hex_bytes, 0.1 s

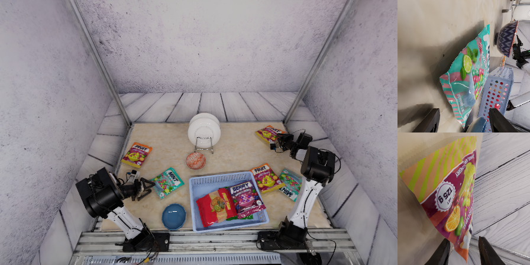R 527 855 707, -25 37 90, -17 -93 33, 32. L -260 861 363, 78 52 35, 47 -86 22, 56. Camera 900, 0 75 66, 100 1 0

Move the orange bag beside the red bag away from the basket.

7F77F67CC8057FE8286B77FF82E8557FB8127E6593
